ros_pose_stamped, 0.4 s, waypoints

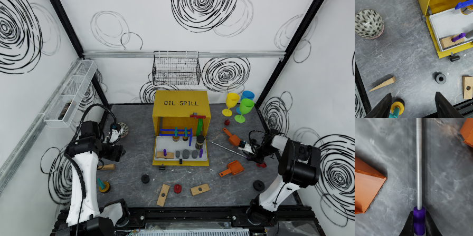R 300 -380 17, 14 23 -96, 86 -50 0, 15. L 239 328 231, 44 -17 -88, -34 -94 1, 59. Camera -119 63 901, 64 -2 -77, -1 -100 1
right_pose: {position: {x: 0.3002, y: -0.3797, z: 0.0169}, orientation: {x: -0.859, y: -0.494, z: -0.118, w: 0.066}}
right_gripper: {position: 0.0152}
left_pose: {position: {x: 0.2395, y: 0.3275, z: 0.2306}, orientation: {x: 0.956, y: -0.166, z: 0.239, w: 0.047}}
left_gripper: {position: 0.0594}

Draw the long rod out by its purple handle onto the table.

right_pose: {position: {x: 0.3001, y: -0.3799, z: 0.0164}, orientation: {x: -0.859, y: -0.493, z: -0.118, w: 0.066}}
left_pose: {position: {x: 0.2394, y: 0.3275, z: 0.2303}, orientation: {x: 0.956, y: -0.165, z: 0.238, w: 0.047}}
left_gripper: {position: 0.0595}
